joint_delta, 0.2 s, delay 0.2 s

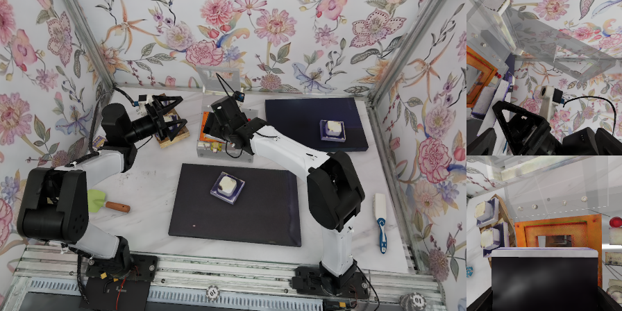R joints 44 113 92 -23 13 46, 416 46 169, 66 33 -67, 2 -91 -42, 87. L joints -1 87 43 43 52 -91, 396 164 255, 60 -80 -1, 2 1 100, 93. Camera -149 -29 865, 55 4 -83, 7 -100 1

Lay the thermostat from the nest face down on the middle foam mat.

R436409376667298599484 L500500500500500500501
